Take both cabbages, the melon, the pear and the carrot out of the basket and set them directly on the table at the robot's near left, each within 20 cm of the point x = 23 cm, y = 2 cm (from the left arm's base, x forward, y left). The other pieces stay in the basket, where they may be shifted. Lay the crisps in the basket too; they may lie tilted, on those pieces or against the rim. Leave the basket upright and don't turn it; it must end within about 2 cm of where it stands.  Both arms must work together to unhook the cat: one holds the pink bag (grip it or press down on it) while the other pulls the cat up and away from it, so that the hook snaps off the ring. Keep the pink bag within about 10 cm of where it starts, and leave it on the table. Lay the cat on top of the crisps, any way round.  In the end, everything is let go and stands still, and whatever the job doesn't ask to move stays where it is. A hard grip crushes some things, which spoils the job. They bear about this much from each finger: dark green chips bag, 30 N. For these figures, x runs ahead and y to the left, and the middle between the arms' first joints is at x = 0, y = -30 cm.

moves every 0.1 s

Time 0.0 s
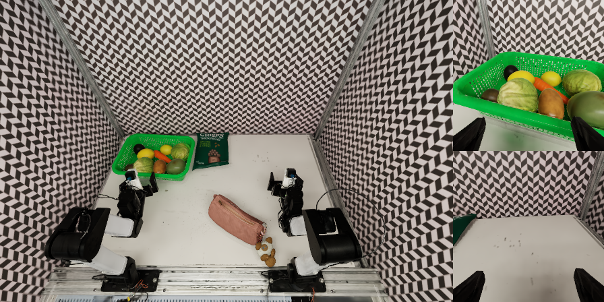C551 R563691375505516599600502494094 L406691374482514597598499518094

L497498505492500497494
L494496510484501495494
L491491515479501492500
L491494516475502490500
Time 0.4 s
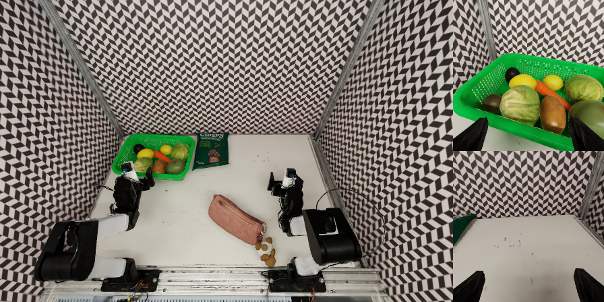C551 R563691375505516599600502494094 L403684379482522596598497519089

L493512511468503489500
L495522507463503489500
L495520504464503488500
L495517504465503488500
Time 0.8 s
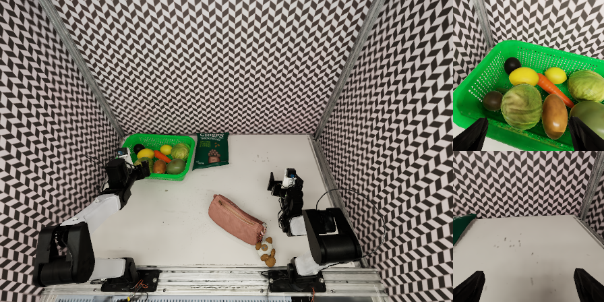C551 R563691375505516599600502494094 L400683385487548587598493519088

L494520503465503488500
L495521502465503488500
L496520502466502488500
L495519502467502488500
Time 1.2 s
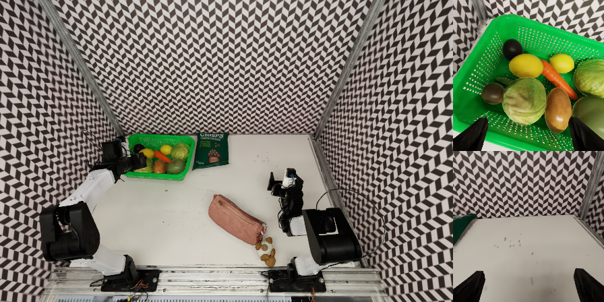C551 R563691375505516599600502494094 L396685391493572569597490520088

L495521501468502488500
L495522499471502489500
L497522495475502491500
L499519493479502492500
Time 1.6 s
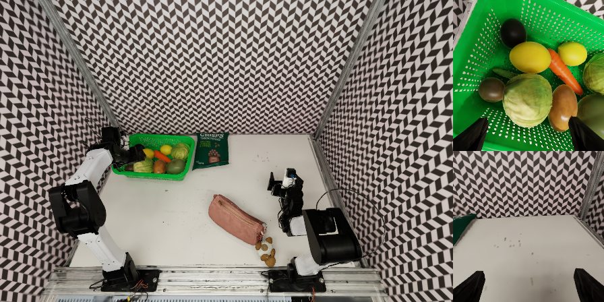C551 R563691375505516599600502494094 L393689395501587549596486523088

L500514493483502494500
L499510496486502495500
L498509497488502495500
L498509498489502496500
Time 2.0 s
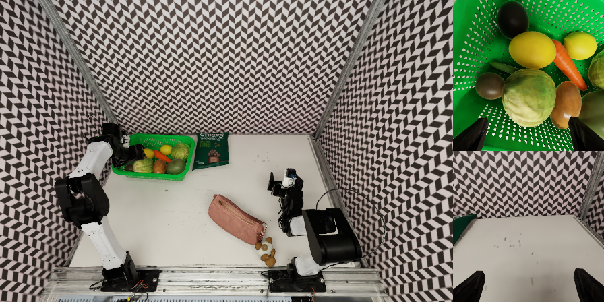C551 R563691375505516599600502494094 L392692396504592539596485525088

L498510498489502496500
L498509497490502496500
L500506496492502497500
L500504494494502497500
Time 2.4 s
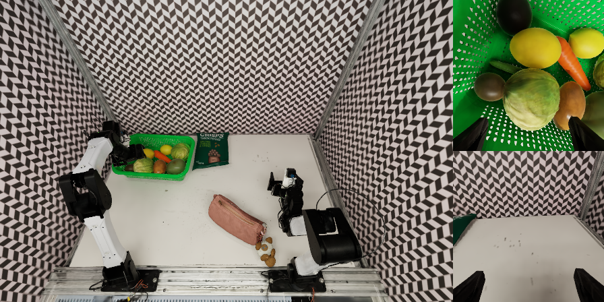C551 R563691375505516599600502494094 L392694397507594532595485526088

L501503494496502498500
L501502496497502498500
L500502498
L500502498
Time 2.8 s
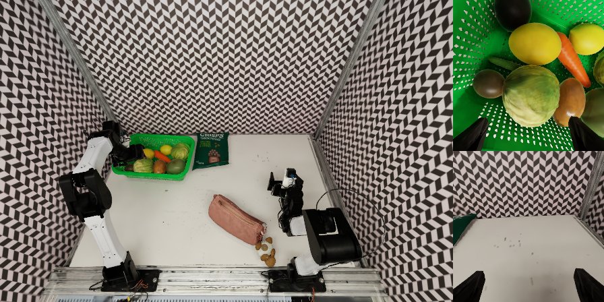C551 R563691375505516599600502494094 L392694396508595531596484525088

L500502498
L500502498
hold
hold
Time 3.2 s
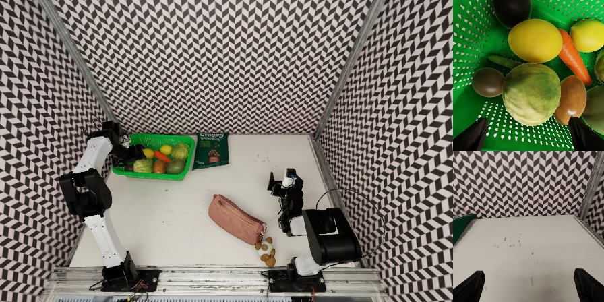C551 R563691375505516599600502494094 L392694396509595529596484524088

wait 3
L503511502498500500500
L505522503495500499500
L505522503495500499500
L506524503495500499500
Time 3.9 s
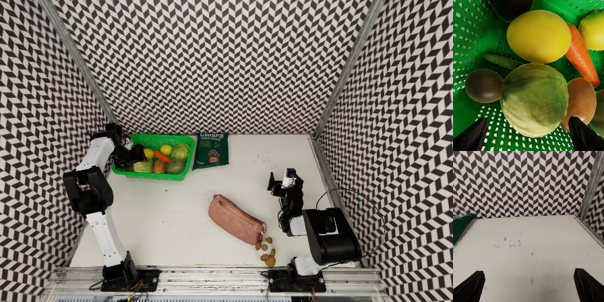C551 R563691375505516599600502494094 L392700396510596524595484525088

L507519502496500500500
L508516503497501500500
L508513504
L506512504498500500500
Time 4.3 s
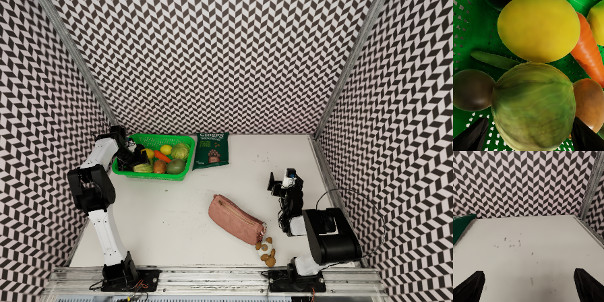C551 R563691375505516599600502494094 L394705396512597521596483524088

L503511504
L502512504498499501500
L502513502
L502512502497500501500
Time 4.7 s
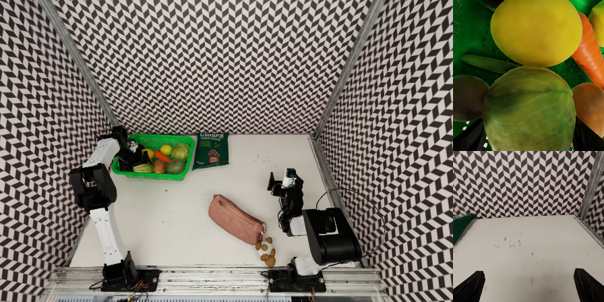C551 R563691375505516599600502494094 L394707397513597520596482524088

L502512501497499501500
L502513500497499501500
L502511498497499501500
L502509497497499501500
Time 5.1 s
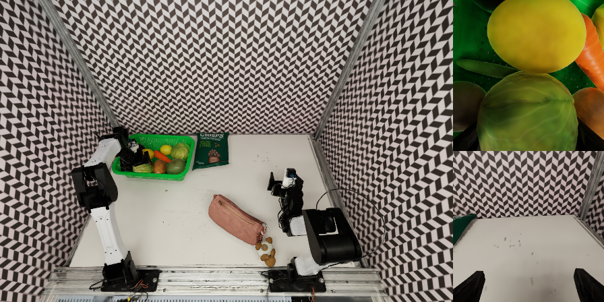C551 R563691375505516599600502494094 L394709398513597520596483523088

L502508497497499501500
L502508496497499501495
L502508496497499501495
L502507496497499501490
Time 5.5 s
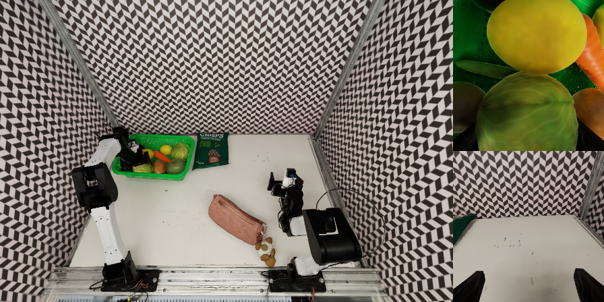C551 R563691375505516599600502494094 L394709398513597520596483523087

L502507496497499501495
L503507496497499501495
L503507496497499501495
L502507496497500500505
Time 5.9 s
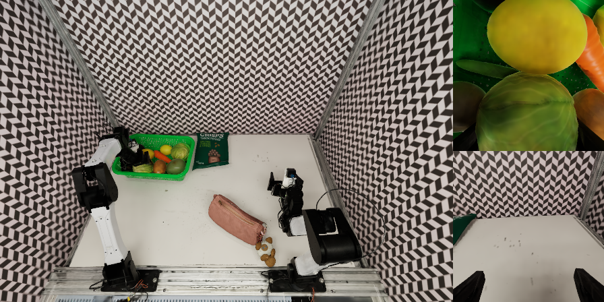C551 R563691375505516599600502494094 L394709398512597520596483524087

L502507496
L502507496
L502507496
L502507497
L502506497
L502506498
L503487500503500501500
L505467502508501502500
L506448504512501503500
L507430505517502504500
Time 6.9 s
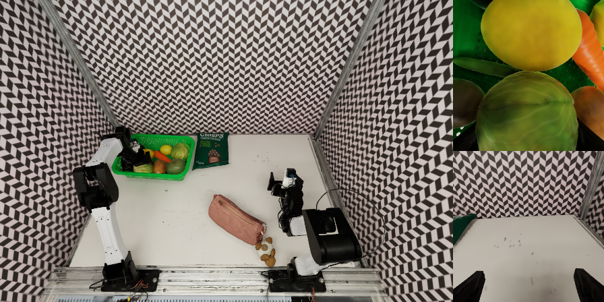C551 R563691375505516599600502494094 L396708398511597519596485523087

L504412508522502504500
L500421508520501503500
L499420508520500503500
L496423499520499504500
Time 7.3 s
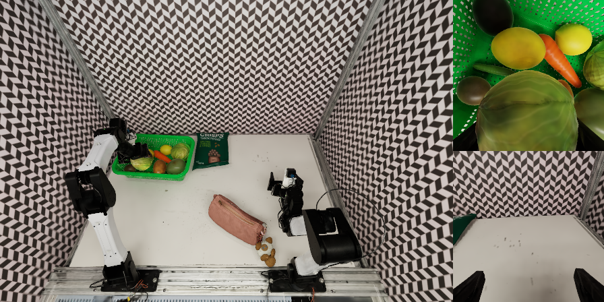C551 R563691375505516599600502494094 L397693400509595531597485520087

L494417489521497504500
L494426488519498503500
L489439480517495503500
L485460472512494502500
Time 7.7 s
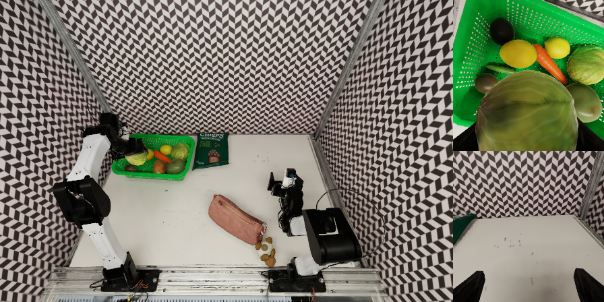C551 R563691375505516599600502494094 L397679394506591540597485520087

L480474463509492501500
L476473463510490502500
L476469466512490502500
L478468467513491503500
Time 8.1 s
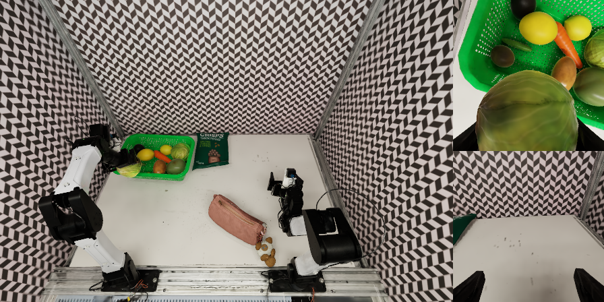C551 R563691375505516599600502494094 L391680379503593537595485529087

L483469481513493503500
L484473479511493503500
L482476476511493503500
L479479466509492503500
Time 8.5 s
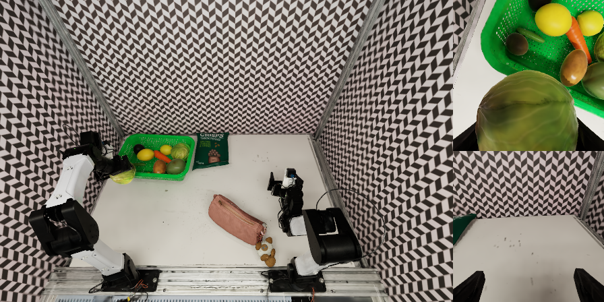C551 R563691375505516599600502494094 L387680370500593537592485536087

L478481463509491502500
L480485465509492503500
L482492465507493502500
L485502472505495501500
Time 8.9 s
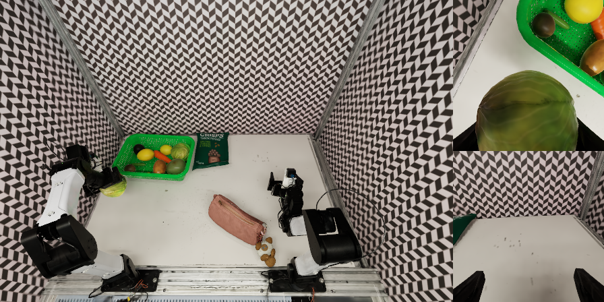C551 R563691375505516599600502494094 L381683356497594535587486546087

L486509479504497501500
L489515484504498500500
L491519491503499499500
L492520497504500499500
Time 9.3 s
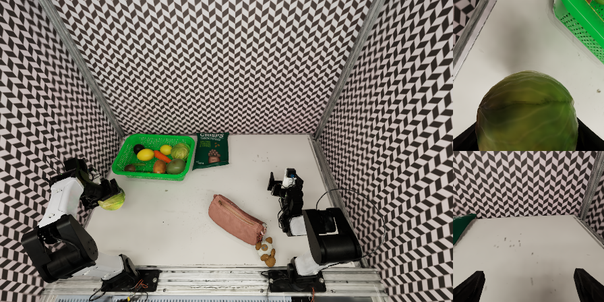C551 R563691375505516599600502494094 L379694348499596527584486552087

L493521504504501500500
L494515507505501500500
L494512508504501500500
L493507509505501500500
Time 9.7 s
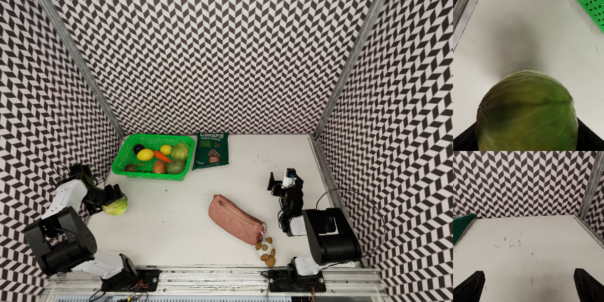C551 R563691375505516599600502494094 L379703347502597522584486553087

L493508508504501500500
L494507506504501500500
L495504505504501500500
L495498506506501501500
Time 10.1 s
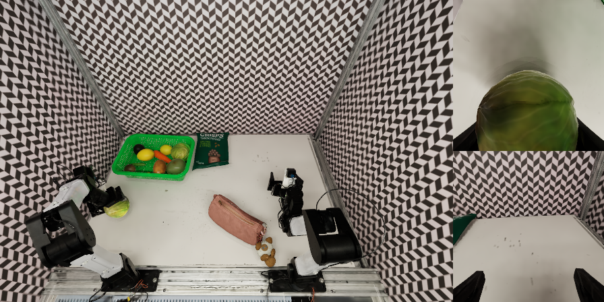C551 R563691375505516599600502494094 L379708346504598519583486554087

L495497506506501501500
L496497506505501500500
L496499506504501500500
L496500506503501499500
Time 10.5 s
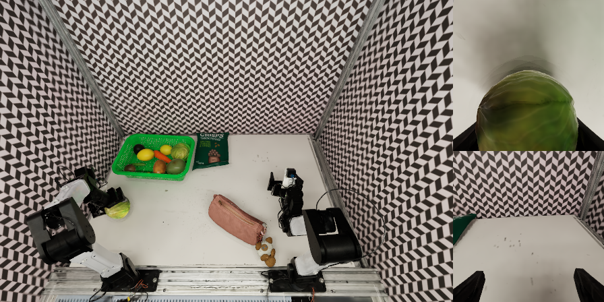C551 R563691375505516599600502494094 L379710346505598517583486554087

L496499507504501500500
L496498507504501500500
L496498506504501500500
L496498506504501501500
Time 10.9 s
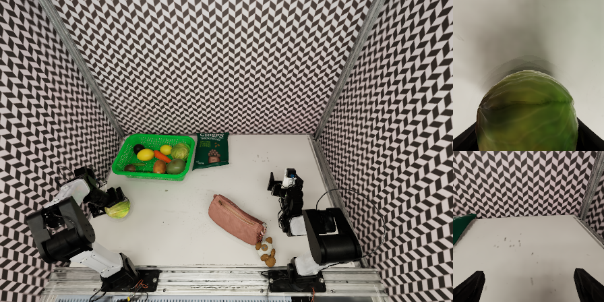C551 R563691375505516599600502494094 L379711347506598517583485554087

L496498505504501501500
L496498505504501501514
L496498505504501501507
L496497505504501501505
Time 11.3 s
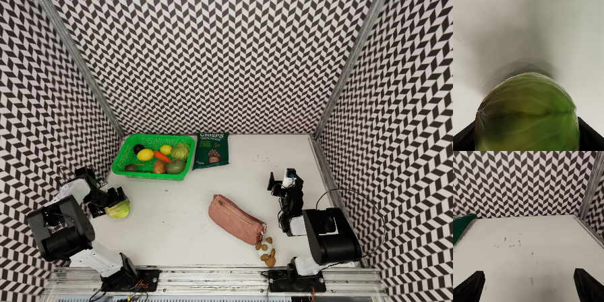C551 R563691375505516599600502494094 L378712347506598517583485554093

L497494504504501501500
L498493503504501501500
L499493502503501501500
L500494502
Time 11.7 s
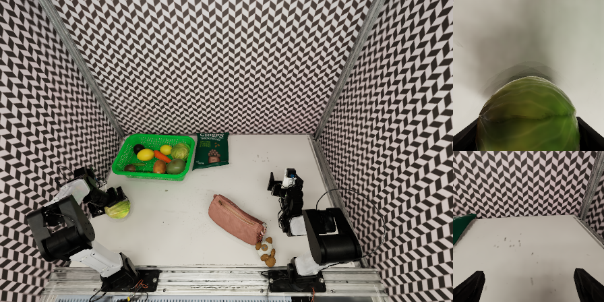C551 R563691375505516599600502494094 L378711348506598519584485553093

L500494501
L500496500
L500498500
hold
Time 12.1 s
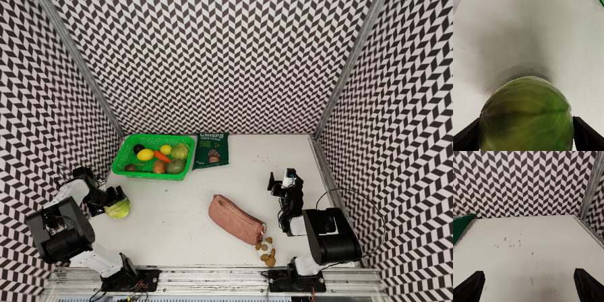C551 R563691375505516599600502494094 L378710348506598520584484552093

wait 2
L500479500507500504500
L499458500514500508500
L508441508518499510495
L515436516519499511495
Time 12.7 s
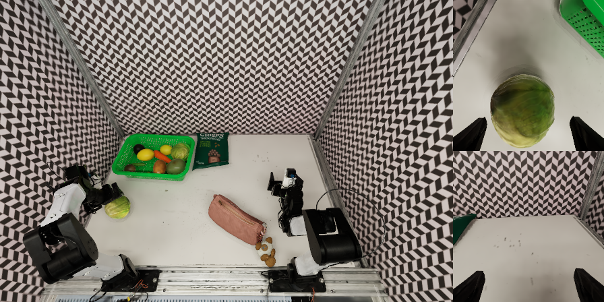C551 R563691375505516599600502494094 L378697349497594535585484550090

L527459523510498505500
L531478527503497500500
L530489529498495498500
L519496520497493498500
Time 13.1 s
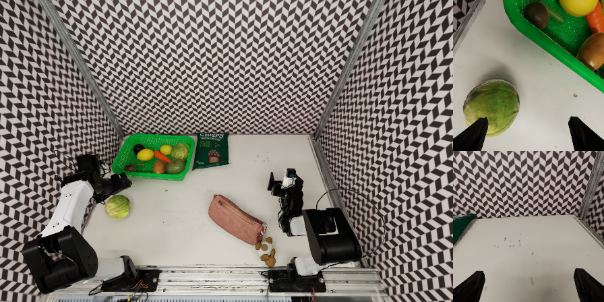C551 R563691375505516599600502494094 L390688357498591541587482545089

L519498521496493498500
L522499523496492498500
L527498529496493498500
L521498523497494499500
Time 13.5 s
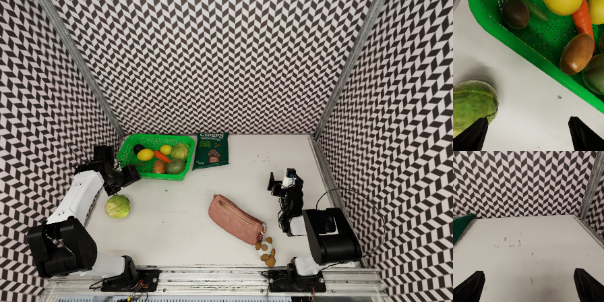C551 R563691375505516599600502494094 L399688364500592538586481547089

L520499522496493499500
L522498523496493498500
L528498529496493498500
L523500523496495498500
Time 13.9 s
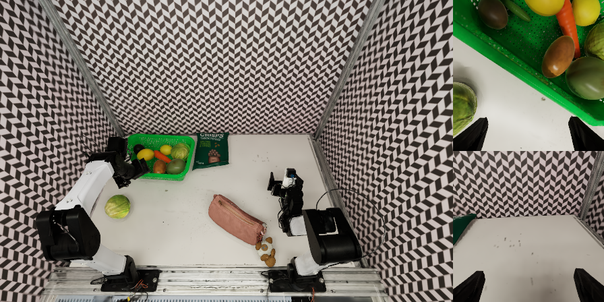C551 R563691375505516599600502494094 L407686371502593536585480549089

L522501522496494499500
L524501522495494499500
L530501528495494499500
L525502521496495499500
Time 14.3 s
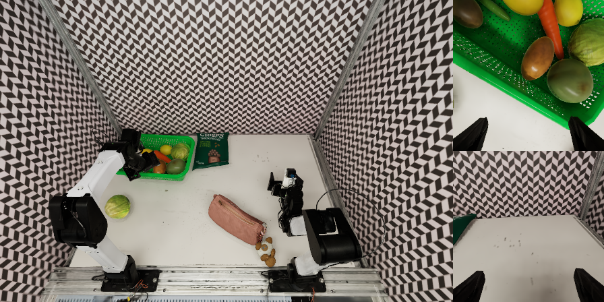C551 R563691375505516599600502494094 L417685379504594534584479550089

L523506520495494499500
L524507520495494499500
L527508526495494499500
L525509521496495499500
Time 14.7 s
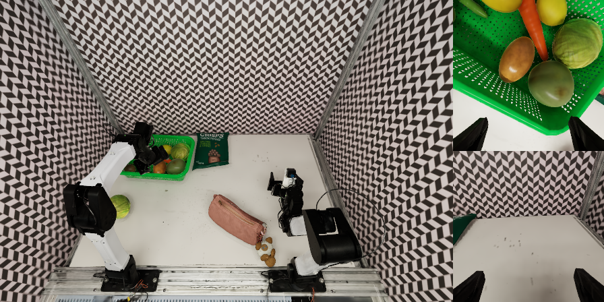C551 R563691375505516599600502494094 L425686385506595531582478552089

L520513516496495500500
L515514513496495500500
L514514514496496501500
L513514513497497501500
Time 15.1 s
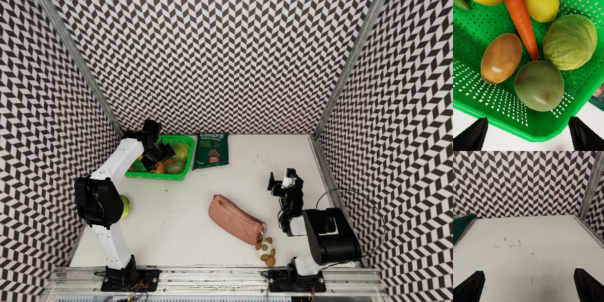C551 R563691375505516599600502494094 L430688389507595529581477554089

L512513510497497501500
L509512508497497501500
L508511509498497501500
L508511509498497501500
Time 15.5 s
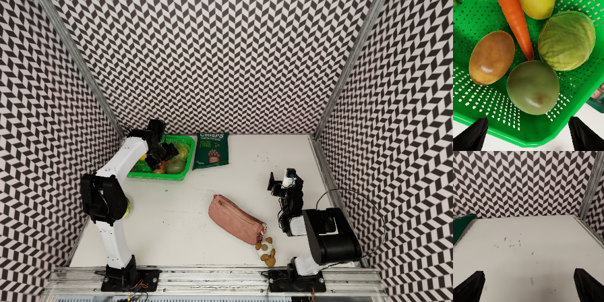C551 R563691375505516599600502494094 L433690391507596528580478555089

L508511509498497501500
L508511509498498502500
L506510507498498502500
L504509505498498502500
